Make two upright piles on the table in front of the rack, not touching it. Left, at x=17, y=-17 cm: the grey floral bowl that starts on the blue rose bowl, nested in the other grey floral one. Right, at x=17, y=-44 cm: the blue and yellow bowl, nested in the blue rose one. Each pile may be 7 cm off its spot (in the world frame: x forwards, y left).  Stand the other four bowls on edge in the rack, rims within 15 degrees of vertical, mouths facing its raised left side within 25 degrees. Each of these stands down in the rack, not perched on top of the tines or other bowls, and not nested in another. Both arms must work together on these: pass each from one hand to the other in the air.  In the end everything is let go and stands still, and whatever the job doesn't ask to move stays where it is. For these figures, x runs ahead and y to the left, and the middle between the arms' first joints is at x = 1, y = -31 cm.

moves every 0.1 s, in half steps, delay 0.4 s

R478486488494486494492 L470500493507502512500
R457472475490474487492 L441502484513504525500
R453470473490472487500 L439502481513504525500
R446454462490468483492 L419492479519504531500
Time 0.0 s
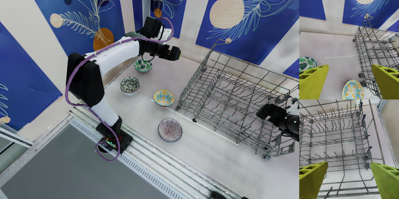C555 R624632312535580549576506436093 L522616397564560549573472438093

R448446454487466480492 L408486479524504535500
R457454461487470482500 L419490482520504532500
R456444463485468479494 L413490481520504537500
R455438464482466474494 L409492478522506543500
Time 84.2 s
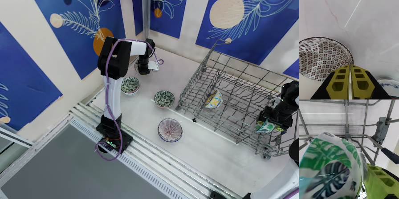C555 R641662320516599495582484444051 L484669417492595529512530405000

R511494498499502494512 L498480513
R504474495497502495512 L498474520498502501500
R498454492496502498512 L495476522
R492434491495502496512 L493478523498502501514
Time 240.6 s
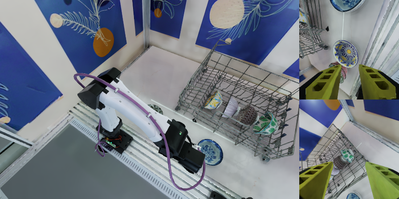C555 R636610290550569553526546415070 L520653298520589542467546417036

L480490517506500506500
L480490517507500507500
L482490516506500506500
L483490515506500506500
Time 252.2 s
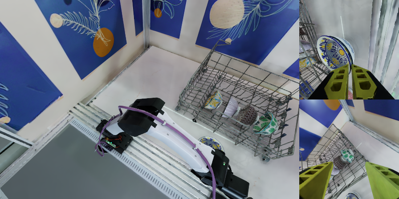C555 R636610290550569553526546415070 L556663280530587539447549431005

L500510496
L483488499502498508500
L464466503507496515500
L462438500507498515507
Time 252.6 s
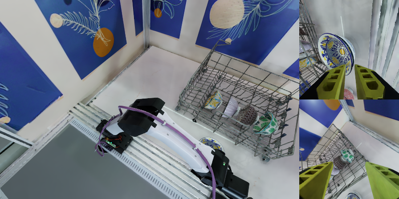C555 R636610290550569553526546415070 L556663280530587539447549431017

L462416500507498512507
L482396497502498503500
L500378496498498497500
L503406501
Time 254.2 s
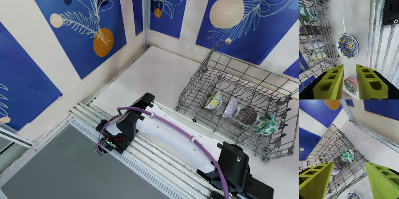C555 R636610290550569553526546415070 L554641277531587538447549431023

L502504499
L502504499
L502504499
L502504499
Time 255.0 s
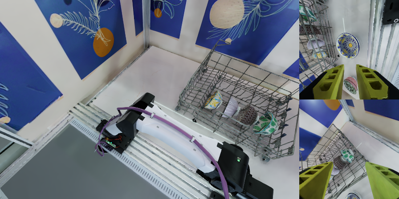C555 R636610290550569553526546415070 L554641277530587538447549431023

L502504499
hold
L502504499
hold
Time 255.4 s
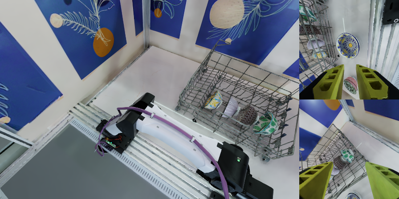C555 R636610290550569553526546415070 L554641277530587538447549431023

done
